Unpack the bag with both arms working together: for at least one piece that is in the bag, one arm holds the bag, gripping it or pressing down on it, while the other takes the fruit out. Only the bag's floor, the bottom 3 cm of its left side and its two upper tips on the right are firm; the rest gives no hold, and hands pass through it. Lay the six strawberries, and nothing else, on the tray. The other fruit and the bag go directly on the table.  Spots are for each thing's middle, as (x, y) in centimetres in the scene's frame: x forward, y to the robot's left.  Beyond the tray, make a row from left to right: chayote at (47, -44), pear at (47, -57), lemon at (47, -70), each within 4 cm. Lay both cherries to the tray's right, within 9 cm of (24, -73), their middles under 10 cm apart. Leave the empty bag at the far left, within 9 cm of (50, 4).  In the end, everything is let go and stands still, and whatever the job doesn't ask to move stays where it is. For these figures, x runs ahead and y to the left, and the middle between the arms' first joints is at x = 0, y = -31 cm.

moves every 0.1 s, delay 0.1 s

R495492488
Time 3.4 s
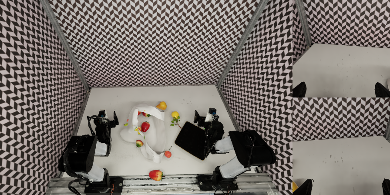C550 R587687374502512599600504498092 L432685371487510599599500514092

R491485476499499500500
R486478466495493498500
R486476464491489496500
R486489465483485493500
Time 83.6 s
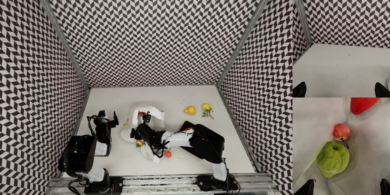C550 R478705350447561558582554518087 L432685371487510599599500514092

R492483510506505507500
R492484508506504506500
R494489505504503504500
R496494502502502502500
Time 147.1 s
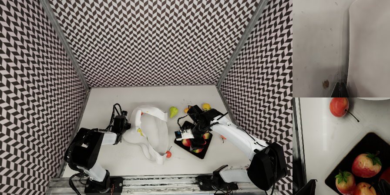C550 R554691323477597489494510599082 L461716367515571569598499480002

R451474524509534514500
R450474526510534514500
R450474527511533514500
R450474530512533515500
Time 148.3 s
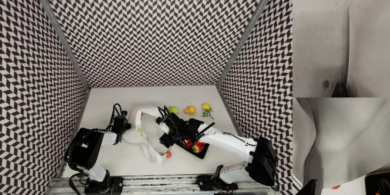C550 R521689331467591526569504572082 L461716367515571569598499480002

R448480538512532522500
R448480540512532522500
R449481541513532523500
R451483542513532524500
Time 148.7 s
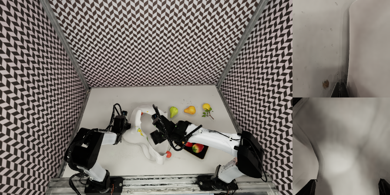C550 R511691338470587540586506551082 L461716367515571569598499480002

R452485542512531524500
R454488545512531524500
R456490547512531524500
R460493548511530524500
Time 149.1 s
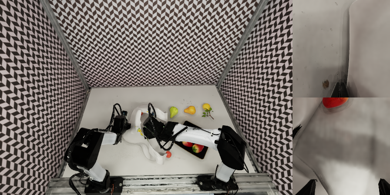C550 R501696347474581552596513526082 L461716367515571569598499480002

R463495548511529524500
R469496548511527523500
R474495546510524521500
R479490540510520519500
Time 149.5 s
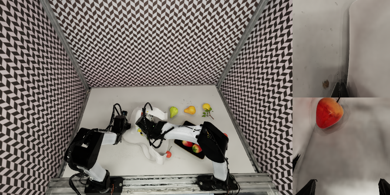C550 R494703356480577560597523503082 L461716367515571569598499480002

R482487538510515517500
R483486534509511514500
R483487531509508513500
R483487528508507511500
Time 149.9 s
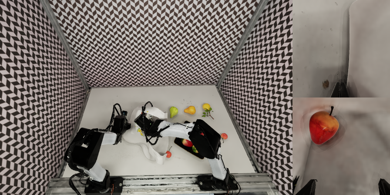C550 R493706363483575564596529492082 L461716367515571569598499480002

R484487524508506511500
R483486523508505510500
R485485520508505510500
R484485521508504509500
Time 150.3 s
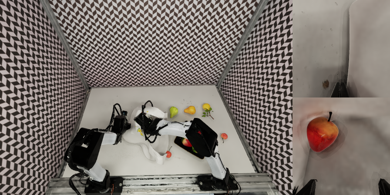C550 R492708367483574565595531489082 L461716367515571569598499480002

R484484521508504509500
R483484522508504509500
R484484520508503509500
R485484517508503509500
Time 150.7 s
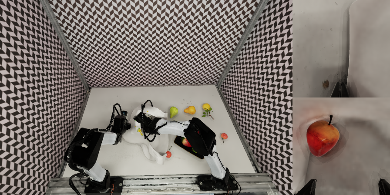C550 R491709369484574565594531488082 L461716367515571569598499480002

R486483515508503508500
R486483514508503508500
R486483514507502508500
R486483514507503508500
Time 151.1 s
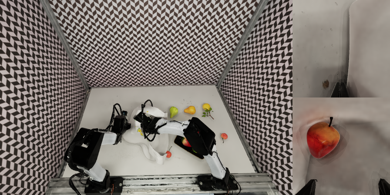C550 R491709370483574566594532488082 L461716367515571569598499480002

R488484512507502507500
R491488509506502506500
R495494505503501504500
R497497502
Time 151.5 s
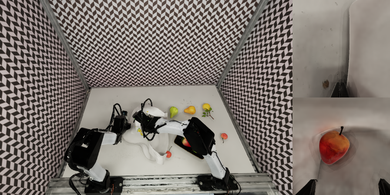C550 R488706373481569570592538488082 L461716367515571569598499480002

hold
hold
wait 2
R501502514497499500500
R502503528495497500500
